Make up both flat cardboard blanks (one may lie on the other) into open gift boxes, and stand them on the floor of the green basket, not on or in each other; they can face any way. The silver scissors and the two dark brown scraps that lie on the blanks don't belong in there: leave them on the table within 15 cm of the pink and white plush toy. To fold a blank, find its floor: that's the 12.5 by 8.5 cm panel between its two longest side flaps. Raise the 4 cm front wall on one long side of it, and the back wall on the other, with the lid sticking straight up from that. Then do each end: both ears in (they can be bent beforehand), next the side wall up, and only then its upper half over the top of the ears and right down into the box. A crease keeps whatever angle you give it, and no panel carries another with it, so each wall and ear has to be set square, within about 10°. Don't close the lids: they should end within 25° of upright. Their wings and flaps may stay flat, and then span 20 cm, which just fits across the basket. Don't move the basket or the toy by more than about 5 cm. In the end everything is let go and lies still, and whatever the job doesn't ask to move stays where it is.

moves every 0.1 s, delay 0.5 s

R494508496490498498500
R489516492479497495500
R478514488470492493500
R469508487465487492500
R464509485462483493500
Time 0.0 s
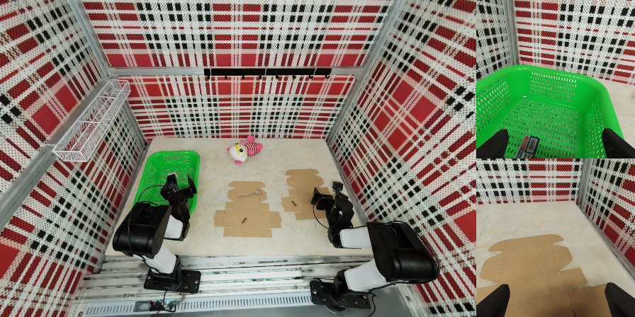C549 R604688369515526595599498485087 L436680375471508595595491530088

R462516480458480493500
R460520476457478494500
R459518474457476496500
R459514476460475498500
R460510476462474499500
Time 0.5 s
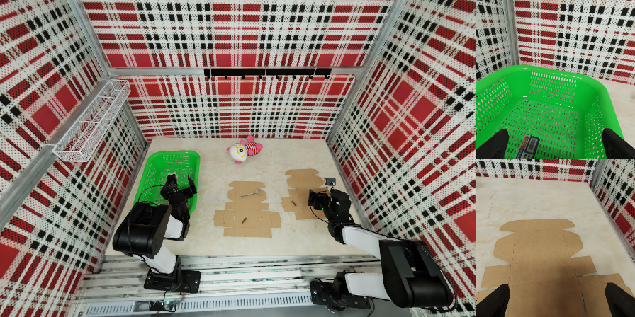C549 R597689368509546588599490495087 L436680375471508595595491530088

R463503479468475501500
R466498482473476502500
R476495488482483502500
R484492494489489501500
R491494493493493501500
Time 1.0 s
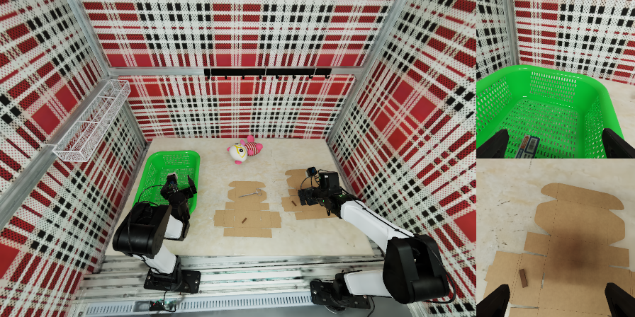C549 R582689367493579561596489526087 L436680375471508595595491530088

R494495495496495501500
R494497495497496501500
R495497496497497500500
R496497498
R496496499
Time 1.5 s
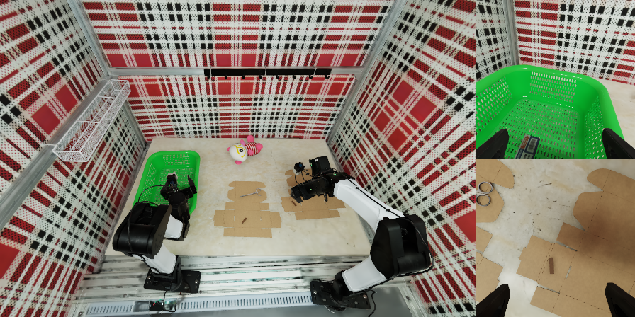C549 R573687366482591538589498546087 L436680375471508595595491530088

R496497499
R497499498
R498500498
hold
hold
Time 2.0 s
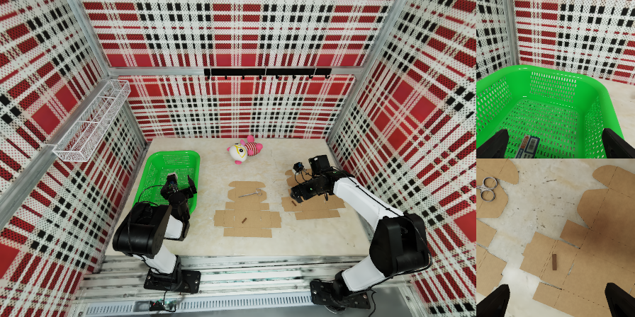C549 R573687365481592535588500548087 L436680375471508595595491530088

hold
hold
R500515505501501499460
R500531509501501498460
R500544509501501498468
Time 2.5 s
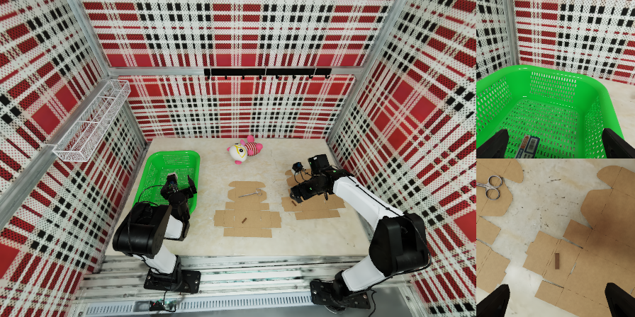C549 R572687364480592534587500550087 L436680375471508595595491530088

R502551504500501498489
R503547502503501499494
R503541504506501499500
R503534504503501499500
R503530504500501498500
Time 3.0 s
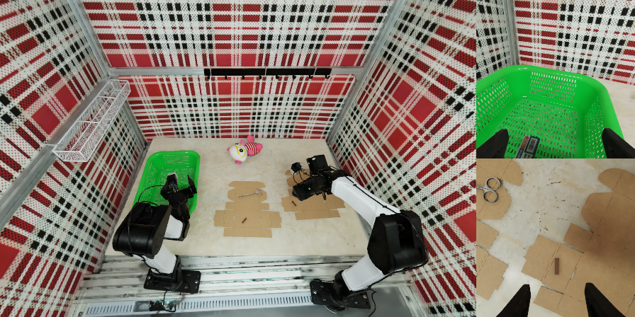C549 R571690366480592534587500550046 L436680375471508595595491530088

R503523502499501498500
R504520498498501498500
R504513497
R504510495
R505508495
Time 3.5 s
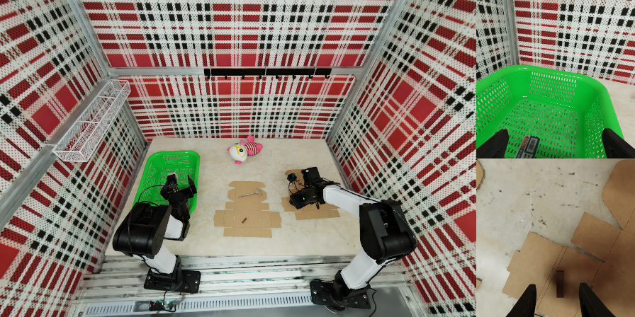C549 R571708365481593532586501550038 L436680375471508595595491530088

R505508494
R505509494
R505509494
R505508494
R504508493
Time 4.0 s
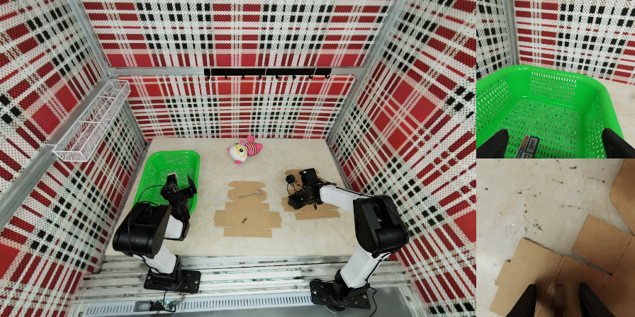C549 R571712366481593531586501550038 L436680375471508595595491530088

R504508493
R504508493497501499500
R504508493497501499500
R504508493497501499500
R504508493497501499500
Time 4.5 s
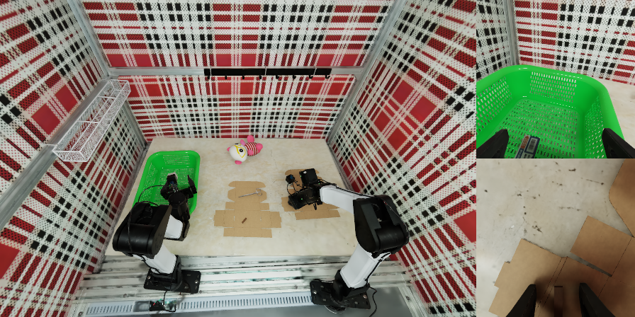C549 R571712367481593532586501550038 L436680375471508595595491530088

R504505493497501499470
R504503493497501499470
R504503492497501499485
R504503492497501499500
R504503492497501499500
R504503492497501499500
R503485491497501499500
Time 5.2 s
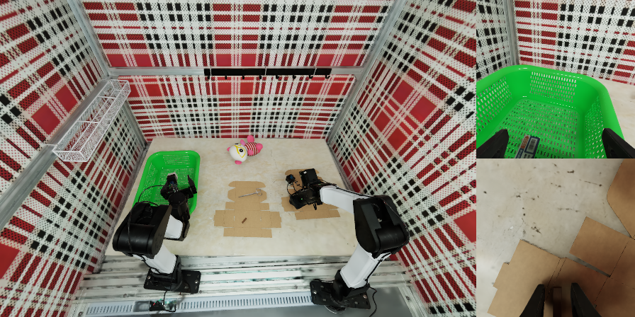C549 R571712367481592533586500550014 L436680375471508595595491530088

R503467490497501499500
R498459499499502499500
R492452514504502501500
R479459536509502503500
R470471545511503504500
R458481557512503505500
R451489565512504506500
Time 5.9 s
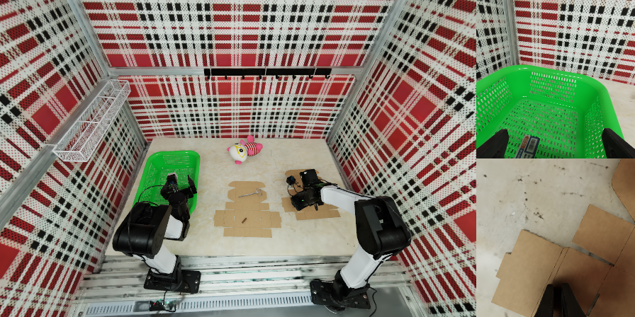C549 R572711363483594528587501550006 L436680375471508595595491530088

R446489571513504507500
R444485574514504508500
R444483574514503508500
R444485572514503508500
R447488567512503507500
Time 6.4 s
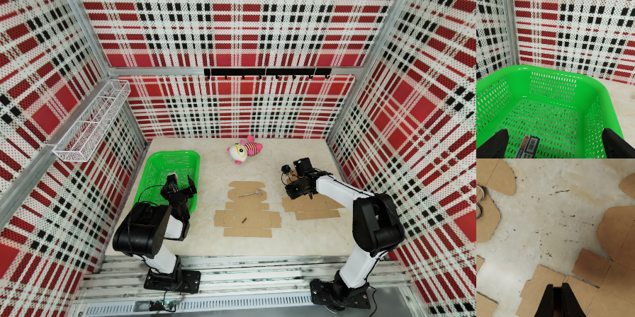C549 R563702375481592534587499550006 L436680375471508595595491530088

R450490562511503507500
R457493554509502506500
R464495546508502505500
R474503535505502503500
R480510527504501502500
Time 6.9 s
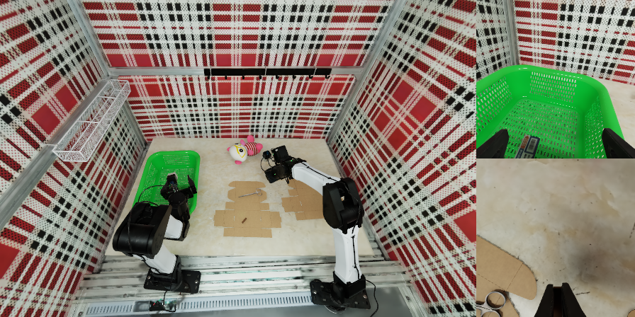C549 R541703400476586544587499549006 L436680375471508595595491530088

R486513519502501502500
R490513515
R491509513503501502500
R492504513504500503500
R493499511504500503500
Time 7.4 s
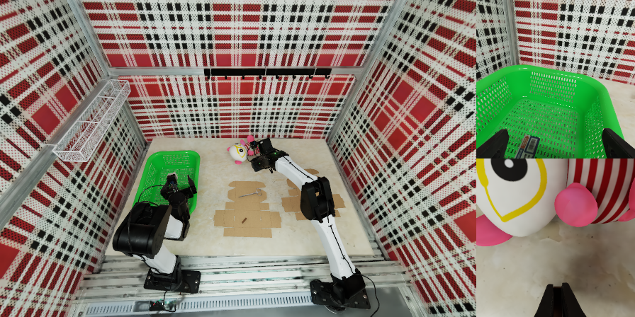C549 R525705419472580552587499549006 L436680375471508595595491530088

R493499510504500503500
R494499508503500503500
R495499508503500503500
R495499508503500503500
R495499508503500502500
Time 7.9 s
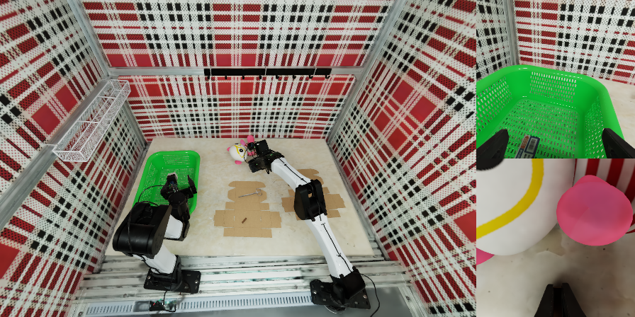C549 R524711422472581552587499549006 L436680375471508595595491530088

R496499507503500502500
R497500505
R498500502
hold
hold
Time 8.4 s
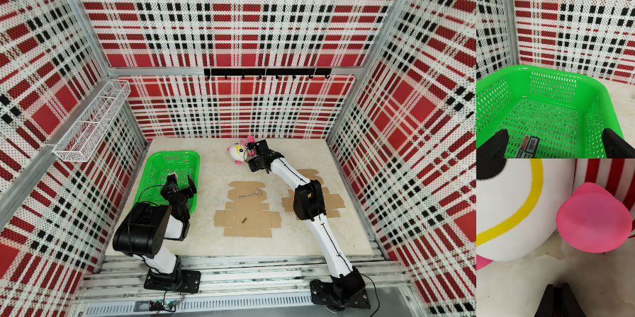C549 R523711423471580553587499549006 L436680375471508595595491530088

hold
hold
hold
hold
R500501498
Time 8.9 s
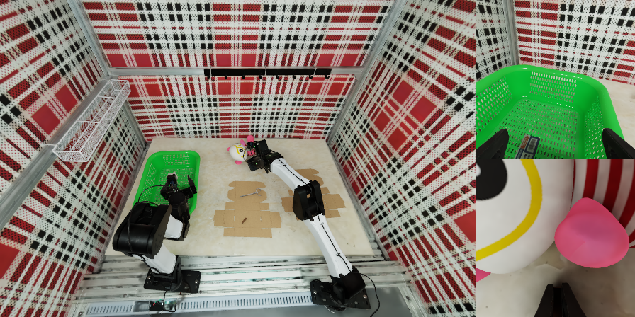C549 R522711425470578555587499548006 L436680375471508595595491530088

R500500498
R500500498
R500500498499500500523
R500500498499500500523
R500499499499500500513
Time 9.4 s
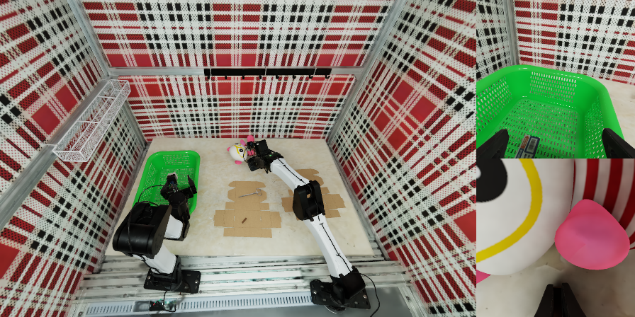C549 R522711425470578555587499548006 L436680375471508595595491530088

R500496500
R500496500
R500496500
R500466500503500501500
R500437500506499503500
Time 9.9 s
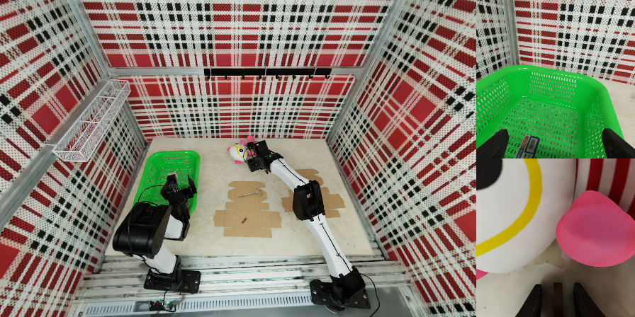C549 R522712424470579554587500548028 L436680375471508595595491530088

R504445492504497501509
R507454485503495501509
R506455476502485498505
R504458471500476496500
R499464468500466495500
R498471462499459494500
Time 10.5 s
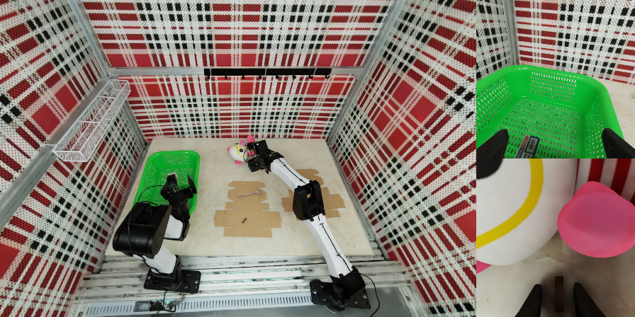C549 R523711423471580552587501549030 L436680375471508595595491530088

R498476458500455496500
R497478457501454499500
R496479456502453502500
R495482454502453505500
R495489452501453508500
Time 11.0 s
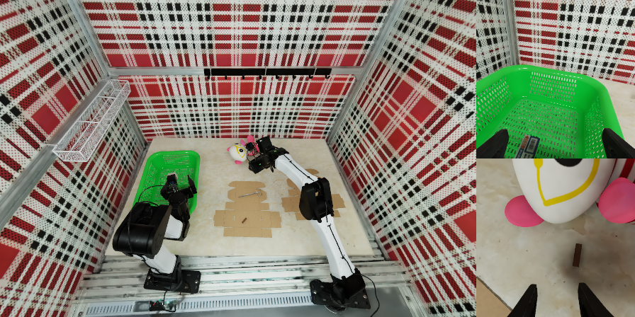C549 R523703411464585539574501567036 L436680375471508595595491530088

R496495451501453510500
R495493458504457512500
R494492465506461514500
R494494472507469513500
R495496475508475512500
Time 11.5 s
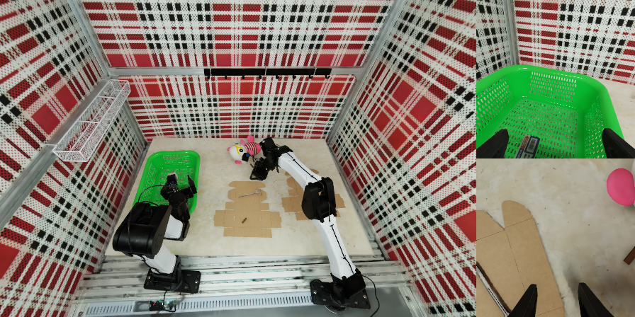C549 R522703396451587511529504595036 L436680375471508595595491530088

R498509478505484509500
R498511483504491507500
R497505494504495506500
R496500501504497505500
R499505500502498502500
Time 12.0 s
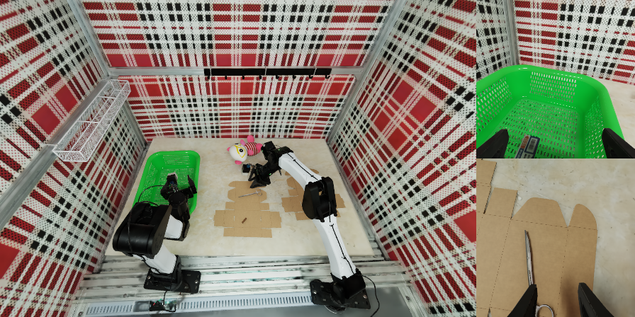C549 R519704383441580489483502599036 L436680375471508595595491530088

R502510496
R502510495
R503509495
R504509495
R504509495
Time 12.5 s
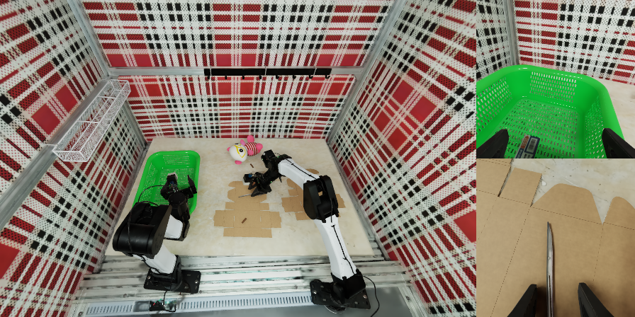C549 R520711378440578483475501597036 L436680375471508595595491530088

R504509495
R504509495499499497500
R505509495499499497500
R505509495499499497500
R505509495498499497500
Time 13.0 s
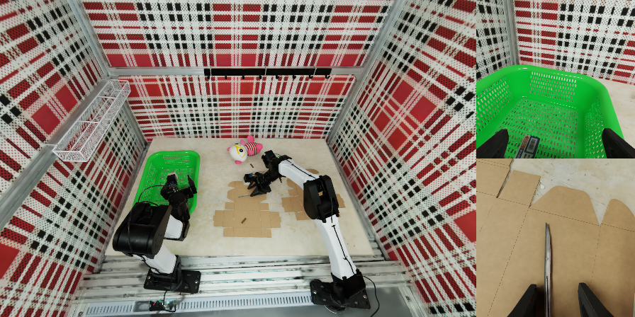C549 R519712378437576483475500597036 L436680375471508595595491530088

R505509495498499497500
R505509495498500496500
R505509495498500496500
R504508495498500497500
R504508495497500497500
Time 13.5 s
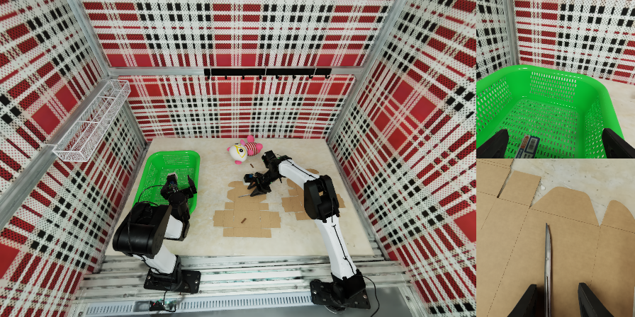C549 R519712378436575484474499597036 L436680375471508595595491530088

R504508495497500497500
R504508495497500497500
R504508495497500497500
R504506495497500497464
R504503495497500497464
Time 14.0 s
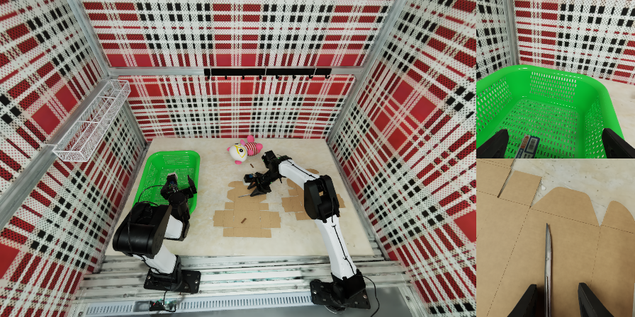C549 R519712378436575484474499596036 L436680375471508595595491530088

R503503498499500497484
R503503501500500497495
R503503500500500497495
R503503501500501497495
R503482500500501496495
R504462500500502496495
R504455504500507493495
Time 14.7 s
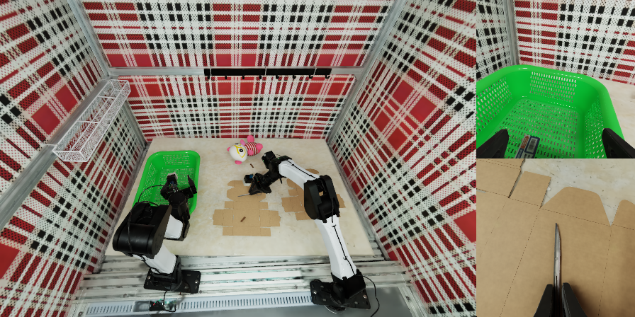C549 R519712377436575482473501596007 L436680375471508595595491530088

R502451510501512494495
R500452520501525492495
R500451527501535490495
R500450535503543490495
R500451542505548491495
R501454545507551494495
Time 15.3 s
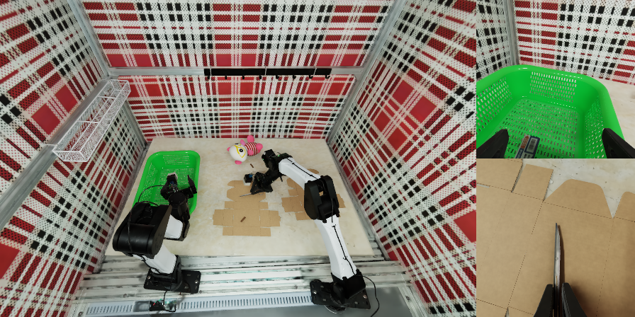C549 R522710377443580482475504597007 L436680375471508595595491530088

R502456547509552496495
R503459546511553499495
R503460547514553500495
R504467546515553502495
R504473544516553504495
